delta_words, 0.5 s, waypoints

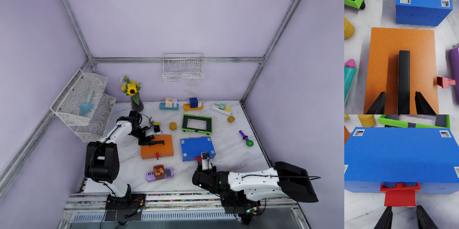R 175 813 309, -10 56 82, 99 -2 14, 34. L -117 761 428, 58 81 5, 14 -4 -99, 39. Camera 874, 0 77 64, 100 0 0

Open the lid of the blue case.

R left 3 down 1 away 1 tipleft 1 close 1 L left 7 up 52 away 36 tipnear 6 ccw 21 open 14
